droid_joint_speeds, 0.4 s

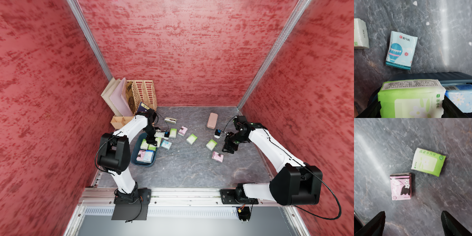R joints 2 83 64 -65 -13 -60, 262 -259 134, 10 22 -97, 88 -47 -1, 72. L joints -12 105 81 -67 15 86, 313 192 100, -8 -24 -97, -99 15 5, 65. Camera -50 58 797, 63 -1 -77, 0 -100 1

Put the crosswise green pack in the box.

[0.00, 0.00, 0.00, 0.00, 0.00, 0.00, 0.21, 0.12, 0.00, -0.01, -0.01, 0.01, 0.07, 0.31]
